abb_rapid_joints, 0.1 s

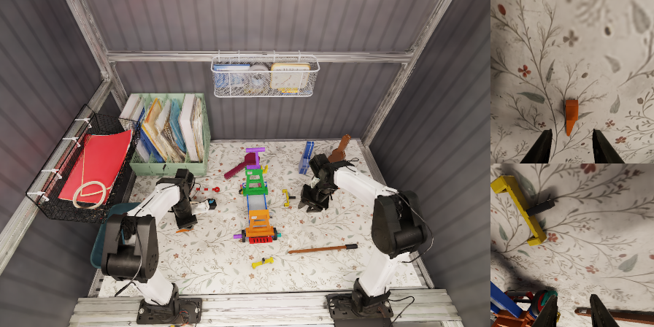R joints 13 106 77 -58 -17 35, 325 -175 73, -3 31 -95, -36 -89 -27, 30. L joints -5 95 62 -57 -1 65, 281 274 60, 0 0 -100, -94 -33 0, 37. Camera -107 67 894, 63 -1 -78, -2 -100 0
T_ROB_R: MoveAbsJ [13.1,105.8,76.6,-57.6,-17.4,35.5], vmax, fine, tool0;
T_ROB_R: g_MoveTo 29.7;
T_ROB_L: MoveAbsJ [-5.5,95.0,62.3,-57.0,-1.2,65.3], vmax, fine, tool0;
T_ROB_L: g_MoveTo 37.4;

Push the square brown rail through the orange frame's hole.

T_ROB_R: MoveAbsJ [14.3,101.5,72.7,-58.2,-15.3,20.6], vmax, fine, tool0;
T_ROB_L: MoveAbsJ [-5.5,95.1,62.2,-56.9,-1.2,65.3], vmax, fine, tool0;
T_ROB_L: g_MoveTo 37.8;
